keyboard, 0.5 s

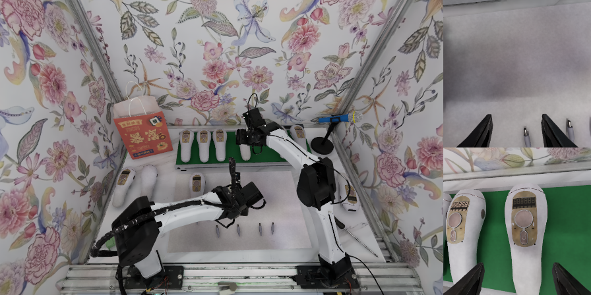R 107 739 671, -19 80 57, 98 19 6, 75. L 46 772 369, 10 86 51, 99 -4 -12, 53. Camera 875, -1 76 64, 100 1 0

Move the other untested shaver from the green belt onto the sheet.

R> d1 f1 w1 L> d50 f16 s27 i7 e2 x6
